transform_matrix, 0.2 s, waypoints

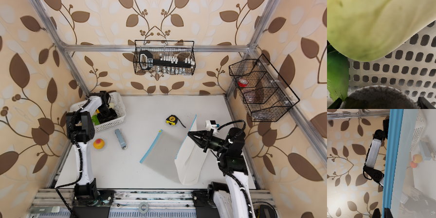R 213 -176 298, 45 89 -7, -10 -3 -99, 4. L 463 325 32, 0 -1 -100, 53 -85 1, 73. Camera -114 -57 882, 63 1 -78, 0 -100 -1
right matrix: 0.885 -0.101 0.455 0.213 -0.459 -0.026 0.888 -0.176 -0.077 -0.995 -0.070 0.298; gripper: 0.004
left matrix: 0.847 0.532 0.003 0.463 0.532 -0.846 -0.007 0.325 -0.001 0.007 -1.000 0.032; gripper: 0.073

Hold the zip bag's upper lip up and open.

right matrix: 0.897 -0.015 0.443 0.208 -0.443 -0.035 0.896 -0.175 0.002 -0.999 -0.038 0.313; gripper: 0.001
left matrix: 0.846 0.533 0.004 0.463 0.533 -0.846 -0.007 0.325 0.000 0.008 -1.000 0.032; gripper: 0.068
